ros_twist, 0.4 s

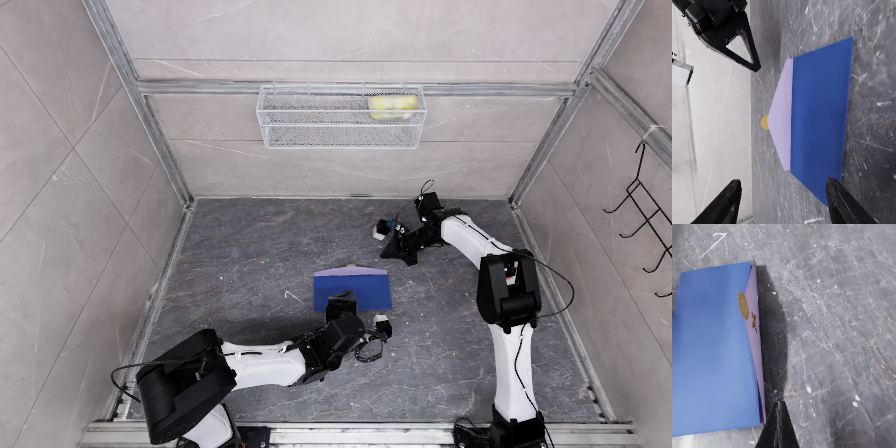R 460 -81 74, 5 71 -71, 100 -10 -2, 0. L 286 28 105, 85 -26 -46, -48 -4 -88, 59. Camera -112 65 905, 64 0 -77, 0 -100 1

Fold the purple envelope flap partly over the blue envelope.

right_twist: {linear: {x: -0.015, y: 0.127, z: -0.027}, angular: {x: 0.00, y: -0.01, z: 0.03}}
right_gripper: {position: 0.000}
left_twist: {linear: {x: -0.014, y: 0.169, z: 0.092}, angular: {x: -0.29, y: 0.19, z: 0.31}}
left_gripper: {position: 0.066}
